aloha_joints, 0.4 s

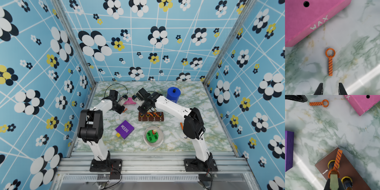R joints 47 124 112 -55 -1 -4, 348 75 123, 25 31 -92, 78 -62 1, 8. L joints -4 103 66 -32 13 30, 393 237 56, 32 -25 -91, -60 -80 0, 21. Camera -116 65 884, 62 0 -78, 0 -100 -1
[-0.073, 1.801, 1.160, -0.556, 0.225, 0.520, 0.23, 0.827, 2.162, 1.952, -0.953, -0.023, -0.078, 0.09]

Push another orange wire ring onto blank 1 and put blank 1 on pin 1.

[-0.073, 1.801, 1.160, -0.556, 0.225, 0.520, 0.24, 0.828, 2.160, 1.959, -0.972, -0.023, -0.078, 0.27]
